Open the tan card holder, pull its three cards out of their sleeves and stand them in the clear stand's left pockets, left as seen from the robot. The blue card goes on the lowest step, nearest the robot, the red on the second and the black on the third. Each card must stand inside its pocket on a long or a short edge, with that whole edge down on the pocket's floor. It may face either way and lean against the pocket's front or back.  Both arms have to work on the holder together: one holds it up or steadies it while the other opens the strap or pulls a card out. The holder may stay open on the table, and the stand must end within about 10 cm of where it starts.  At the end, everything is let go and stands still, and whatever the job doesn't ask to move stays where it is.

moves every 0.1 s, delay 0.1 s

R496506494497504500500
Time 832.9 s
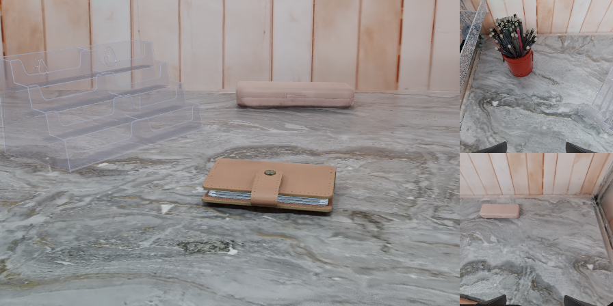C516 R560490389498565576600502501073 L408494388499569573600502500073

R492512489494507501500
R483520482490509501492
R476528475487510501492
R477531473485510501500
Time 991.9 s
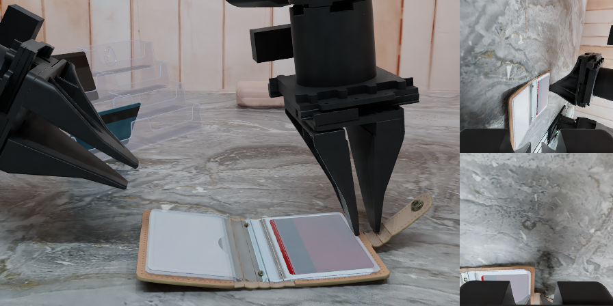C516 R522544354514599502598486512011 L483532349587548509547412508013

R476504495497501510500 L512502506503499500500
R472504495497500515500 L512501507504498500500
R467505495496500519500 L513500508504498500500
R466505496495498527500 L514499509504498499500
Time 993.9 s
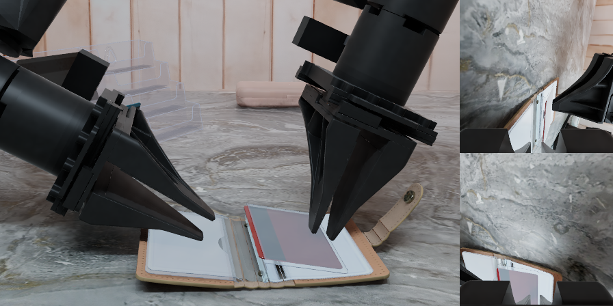C516 R514544353460592495591540508011 L495541349587549508548413508013

R503503496 L511498508503499499500
R503503496 L509498507503499500500
R503504496 L508499507503498500500
R503504496 L506500507503498501500
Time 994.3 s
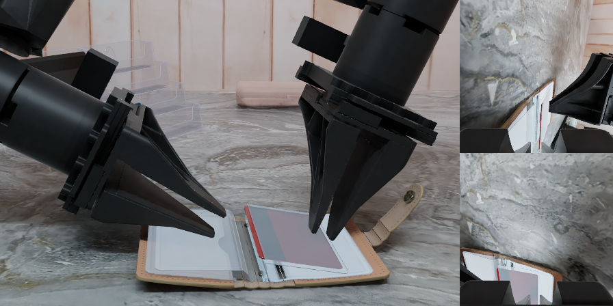C516 R514544353460592495591540508011 L497541350588548507547412508013

R503504496 L506500507503498501500
R503504496 L505500507503498501500
R503504496 L504500506
R503504496 L502501506
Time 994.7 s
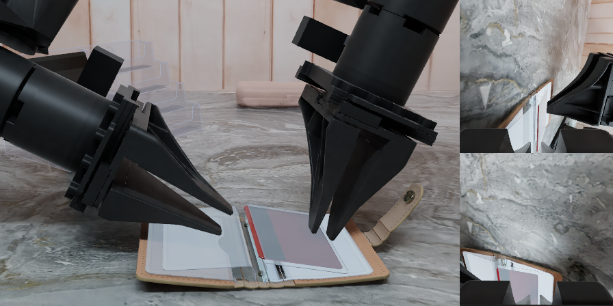C516 R514544353460592495591540508011 L498540350588547507547412507013

R503504496 L500501505
R503504496 L500501504
R503504496 L499502504
R503503496 L499501504
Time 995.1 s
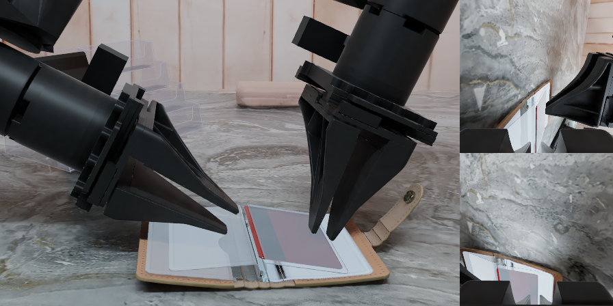C516 R514544353460592495591540508011 L499540350588547507547412506013

R503503496 L499501503
R503504496 L499501503
R503504496 L499502503
R503504496 L499501503
R503503496 L499501503
R503504496 L499501503
R503504496 L499501503
R503504496 L499501503
R503504496 L497501502
R503504496 L495501502
R503504496 L492502501
R503504496 L489503501
R503504496 L486505500
R503504496 L484506500
R503504496 L486505500
R503504496 L487505500
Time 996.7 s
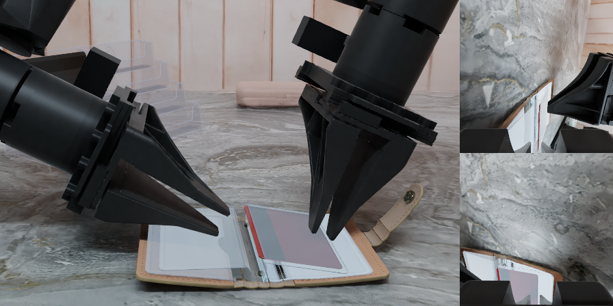C516 R514544353460592495591540508011 L497541350588547507546412507013

R503504496 L488505500
R503504496 L489503500
R503504496 L490503500501499502500
R503504496 L492500501
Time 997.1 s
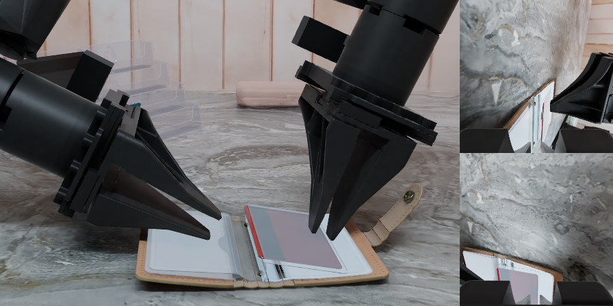C516 R514544353460591495591540508011 L496541350588547508546412507013

R503504496 L495498501500499501500
R503504496 L495498500
R503504496 L496498498
R503504496 L497498496
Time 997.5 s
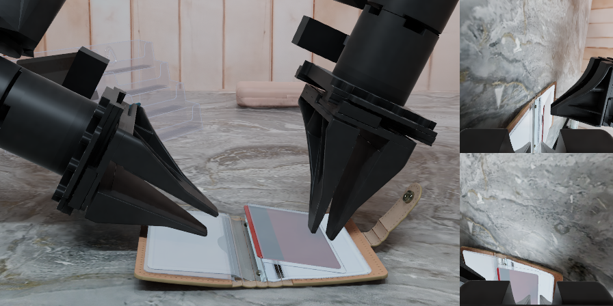C516 R514544353460591495591540508011 L495541351587547510547412507013

R503504496 L496498496
R503504496 L496498496
R503504496 L496498495
R503504496 L497498494
R503503496 L499498492499503499500
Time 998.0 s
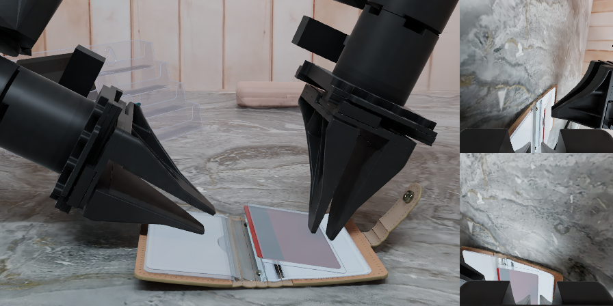C516 R514544353460591495591540508011 L495541353587548512548412507013

R503504496 L500498490498504499500
R503504496 L500498490498504499500
R503504496 L500498491498504499500
R503504496 L500498492498503499500
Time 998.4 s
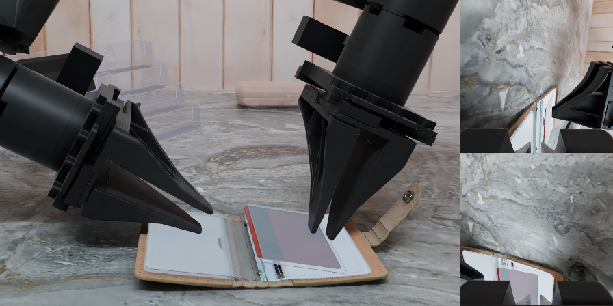C516 R514544353460591495591540508011 L494541353586549513548413507013

R503504496 L501498492498503499500
R503504496 L501498493498503499500
R503504496 L501499495499503499500
R503504496 L501499497
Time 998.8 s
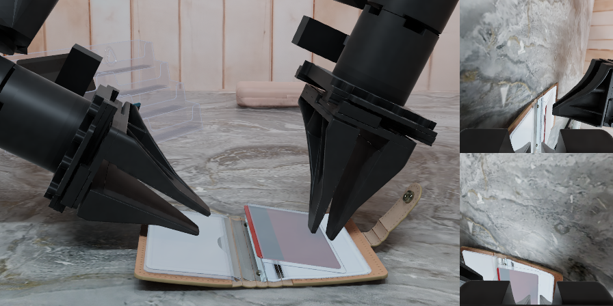C516 R514544353460591495591540508011 L494541351586549511549413507013

R503504496 L501499498
R503504496 L502499500
R503504496 L501499502
R503504496 L501499502
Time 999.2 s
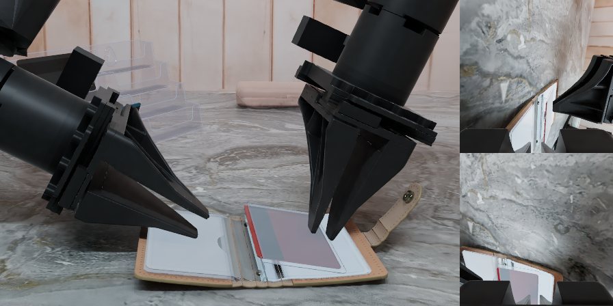C516 R514544353460591495591540508011 L494541350587549509548413507013

R503504496 L501499502
R503503496 L501499502
R503504496 L501499502
R503504496 L501499502
R503504496 L501499502
R503504496 L505499503501499499500
R503504496 L509499505500498499500
R503503496 L514499505
R503504496 L516500506
R503504496 L515500508
R503504496 L513500509501497500500
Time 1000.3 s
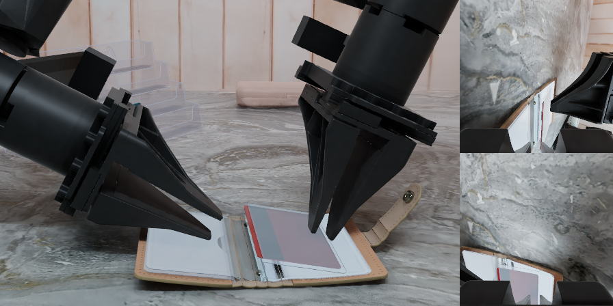C516 R514544353460591495591540508011 L497541350587548508548412506013

R503504496 L512501509501497500500
R503504496 L513501508
R503504496 L511501508
R503504496 L510502508
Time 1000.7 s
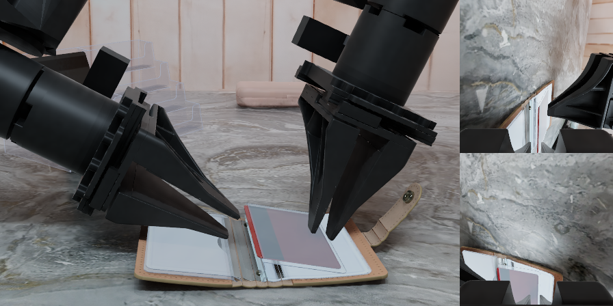C516 R514544353460591495591540508011 L499541350587548508548412506013

R503504496 L510503507
R503504496 L509503507
R503504496 L507502506
R503504496 L506500507
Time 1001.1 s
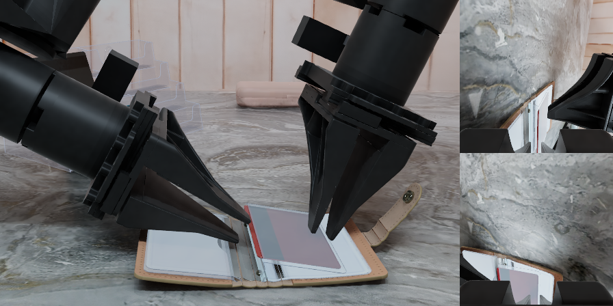C516 R514544353460591495591540508011 L501542350587548508548412506013

R503504496 L505500508
R503504496 L505500507
R503504496 L505500507
R503504496 L504500506
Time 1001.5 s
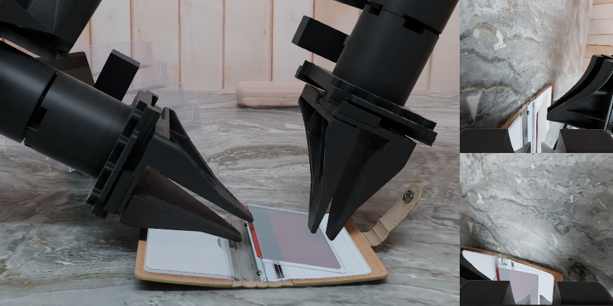C516 R514544353460591495591540508011 L501542351587548509548412506013

R503504496 L502500504
R503504496
R503504496
R503504496
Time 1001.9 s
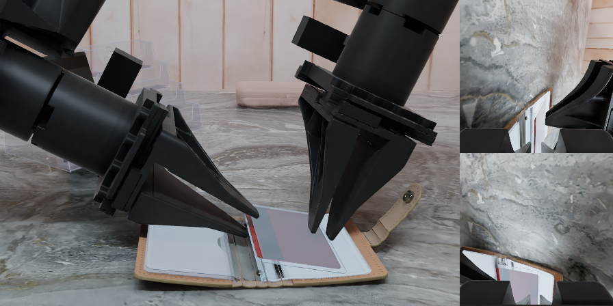C516 R514544353460591495591540508011 L502542352587548511548412507013

R503504496
R503504496 L501501499
R503504496 L501501500
R503504496 L501502500
R503504496 L502501500
R503504496 L501501499500501500487
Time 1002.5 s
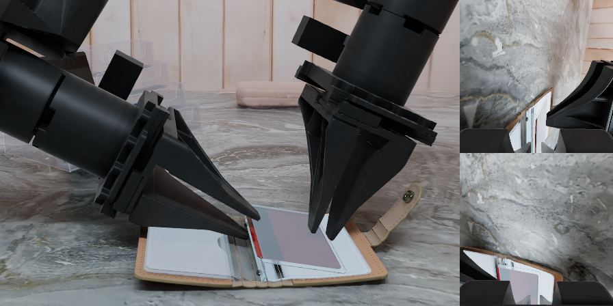C516 R514544353460591495591540508011 L502542352587548510548412507013

R503504496 L501501499500501500487
R503504496
R503504496
R503504496
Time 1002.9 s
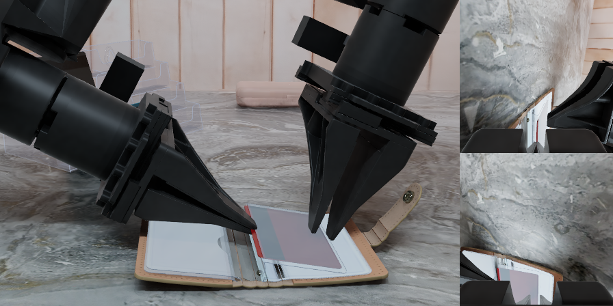C516 R514544353460591495591540508011 L502543352587548510548412507000

R503504496
R503504496
R503504496
R503504496
R503504496
R503504496
R503504496
R503504496
R503504496
R503504496 L499499499
R503504496 L497499499
R503504496 L495499499
R503504496 L492499498
R503504496 L490499497
R503504496 L488499496
R503504496 L485499496
R503504496 L483499496
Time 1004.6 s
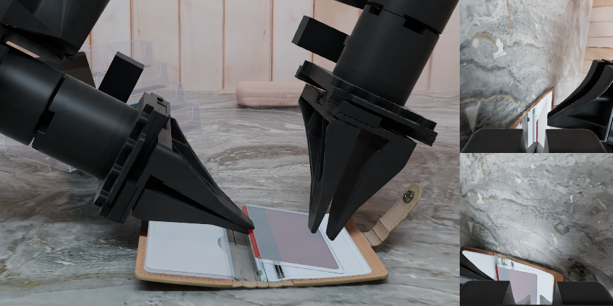C516 R514544353460591495591540508011 L502543352587548509548412506000

R503504496 L483499495
R503504496 L483498495
R503504496 L484496496
R503504496 L484496496
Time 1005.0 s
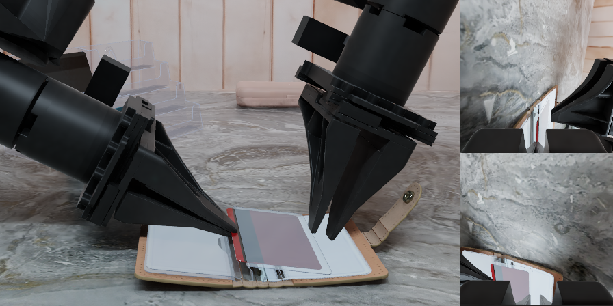C516 R514544353460591495591540508011 L499543352587548509548412506000

R503504496 L486497496
R503504496 L487497496
R503504496 L489498497
R503504496 L490498496
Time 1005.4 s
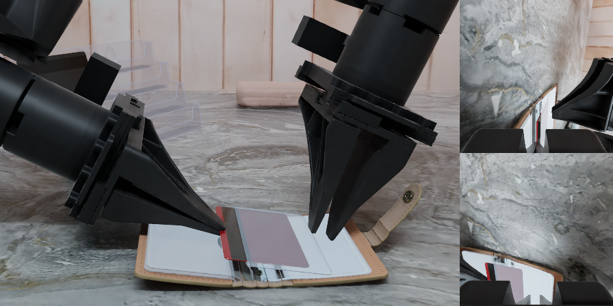C516 R514544353460591495591540509011 L497543352588548509547412506000

R503504496 L491498496499499501515
R503504496 L491498496499499501515
R503504496 L492498496499499501514
R503504496 L490506496497498503500
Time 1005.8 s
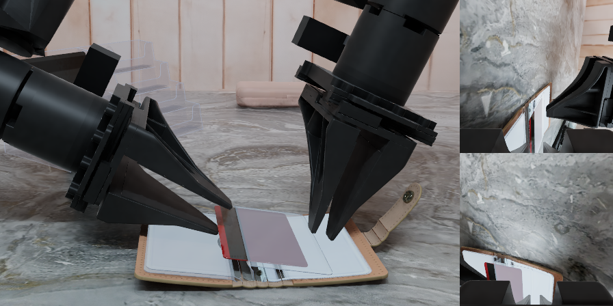C516 R514544353460591495591540509011 L497541352589545509545411504017

R503504496 L491506496497498503500
R503504496 L494504498498499502500
R503504496 L496504498
R503504496 L497504499
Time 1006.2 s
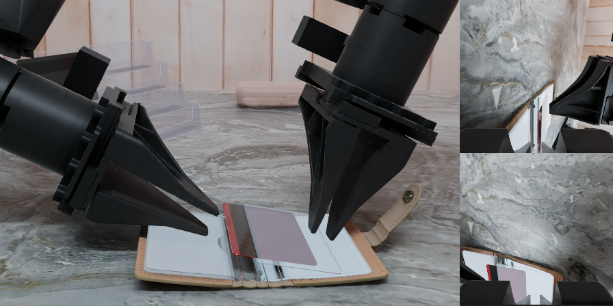C516 R514544353460591495591541509011 L495541351588546509546411506013

R503504496 L498502505502493502500
R503504496 L499500510505487502500
R503504496 L500500511506487501500
R503504496 L502497512508484500500
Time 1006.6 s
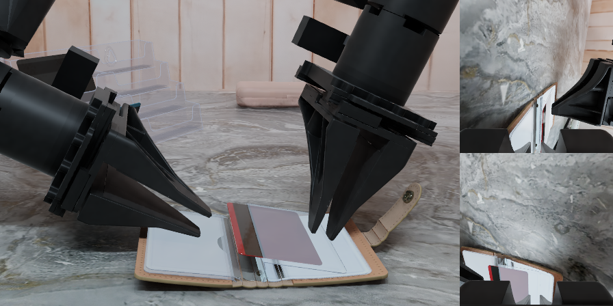C516 R514544353460591495591541509011 L494541351587548514547412507013

R503504496 L502495513510481500500
R503504496 L501494513511479501500
R503504496 L500494512511479501500
R503504496 L500495509508484500500
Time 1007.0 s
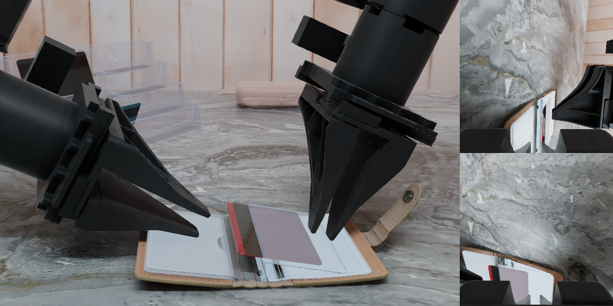C516 R514544353460591495591541509011 L494541351583548529548413507013

R503504496 L501495506506488499500
R503503496 L502496503504492499500
R503504496 L502496500504494499500
R503504496 L503497501503496499500
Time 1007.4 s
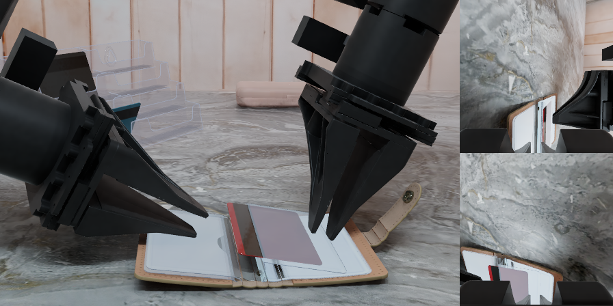C516 R514544353460591495591541509011 L493541351579547539549413507013

R503504496 L503497501502497499500
R503504496 L503497502
R503504496 L503497502
R503504496 L503497501
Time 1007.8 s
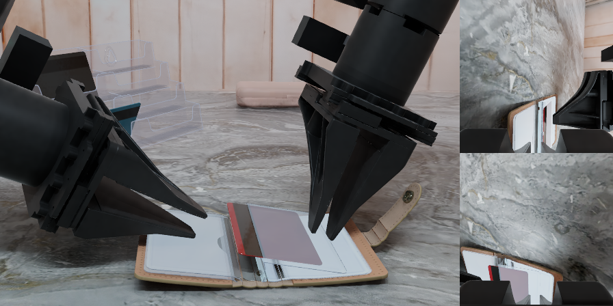C516 R514544353460591495591541509011 L493541351578547542549413507013

R503504496 L503497501
R503504496 L503497502
R503504496 L503497502
R503504496 L503497501
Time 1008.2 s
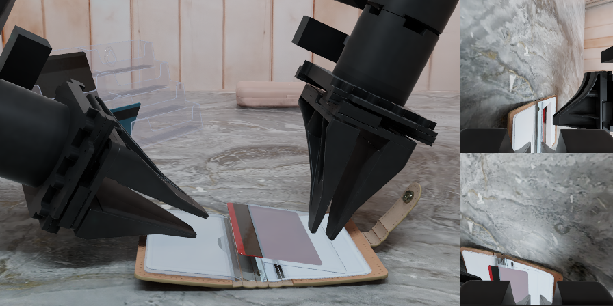C516 R514544353460591495591541509011 L493541351577547543549413507013

R503504496 L502497501
R503504496 L502497501
R503504496 L502497501
R503504496 L502497501
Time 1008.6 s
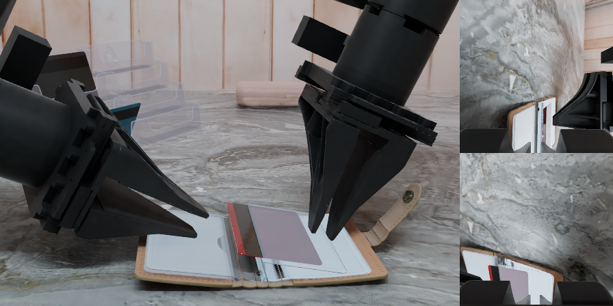C516 R514544353460591495591541509011 L493541351577547543549413507013

R503504496 L502497501
R503504496 L502497501
R503504496 L502498501
R503504496 L502498501
R503504496
R503504496
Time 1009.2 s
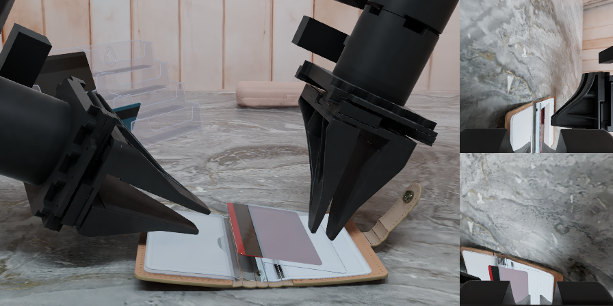C516 R514544353460591495591541509011 L494541351578546543548413506013

R503504496
R503504496 L504500501
R503504496 L508500502
R503504496 L512501502
R503504496 L513501500
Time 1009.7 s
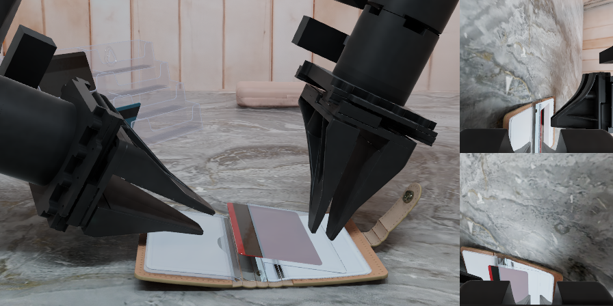C516 R514544353460591495591541509011 L495541352578546543548413507013

R503504496 L510501500
R503504496 L508501500
R503504496 L508502501
R503504496 L508502501
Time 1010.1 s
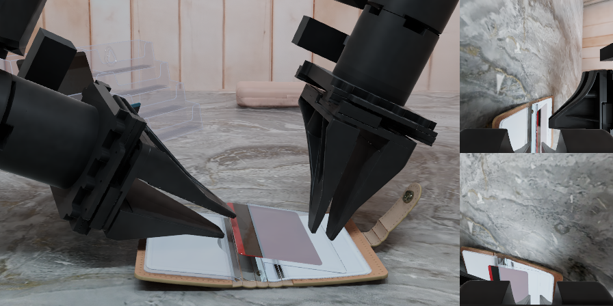C516 R514544353460591495591541509011 L498541351578546542548412506013

R503504496 L509501501
R503504496 L509501501
R503504496 L506501501
R503504496 L503501500
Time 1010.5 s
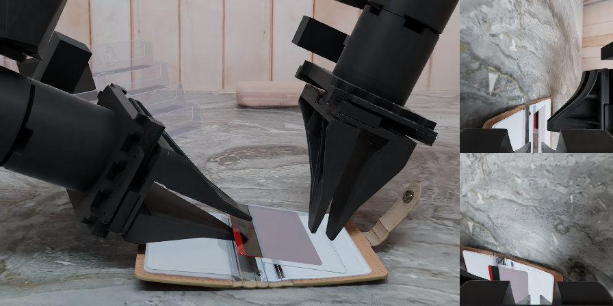C516 R514544353460591495591541509011 L501542351578546543548412506013

R503504496
R503504496
R503504496
R503504496
R503504496
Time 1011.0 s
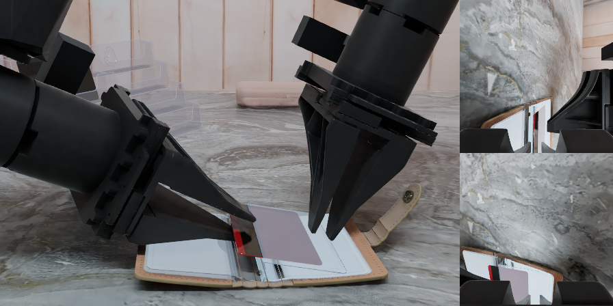C516 R514544353460591495591541509011 L501542352578546543548412506013

R503504496
R503504496
R503504496
R503504496 L500500500500500500487
R503504496 L500500500500500500487
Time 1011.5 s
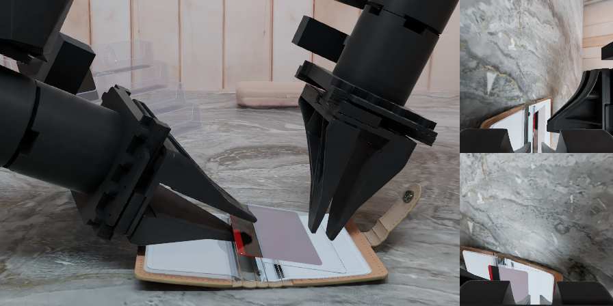C516 R514544353460591495591541509011 L501542351578546543548413506009

R503504496
R503504496
R503504496
R503504496
R503504496
R503504496
R503504496
R503504496
R503504496
R503504496
R503504496
R503504496
R503504496 L497498501
R503504496 L494498501500501499498
R503504496 L490498500
R503504496 L487498499
